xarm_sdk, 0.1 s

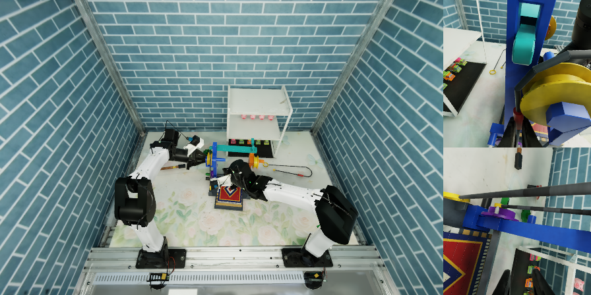R 336 34 146, 67 48 -57, 56 19 81, 25. L 353 113 227, 3 -96 -28, -99 -6 12, 8. Camera -122 58 892, 63 -1 -78, -1 -100 0
right.set_servo_cartesian([335.5, 33.6, 145.6, 125.5, -8.2, 119.9])
right.set_gripper_position(226)
left.set_servo_cartesian([352.7, 112.8, 226.8, 157.3, -72.2, -64.7])
left.set_gripper_position(76)

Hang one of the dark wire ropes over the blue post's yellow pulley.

right.set_servo_cartesian([335.4, 33.7, 145.7, 125.5, -8.2, 119.9])
right.set_gripper_position(227)
left.set_servo_cartesian([353.4, 118.3, 228.4, 157.7, -72.1, -65.2])
left.set_gripper_position(0)
